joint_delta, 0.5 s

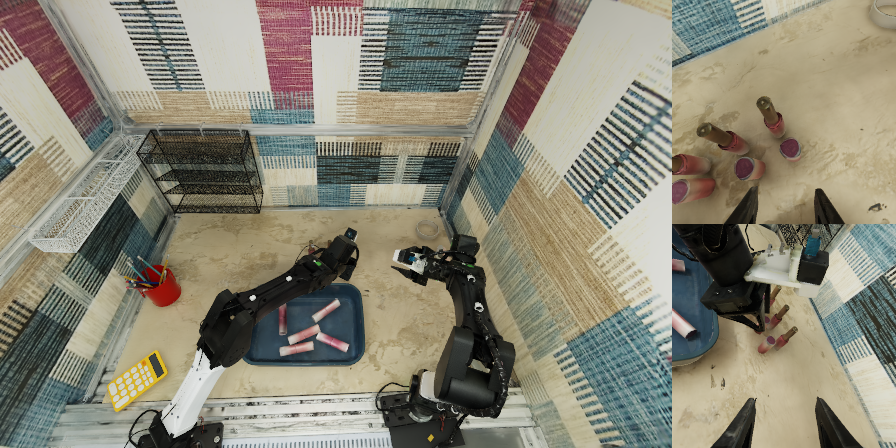R joints -26 76 55 -33 -59 -86, 336 -307 206, 64 64 -43, 75 -41 51, 44. L joints -53 136 118 -27 -17 -8, 421 -164 110, 63 -36 -69, -57 -81 -10, 40. Camera -116 -48 911, 65 -10 -75, -14 -99 2

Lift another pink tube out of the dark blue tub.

R500500500500500500499 L488371394398615696501
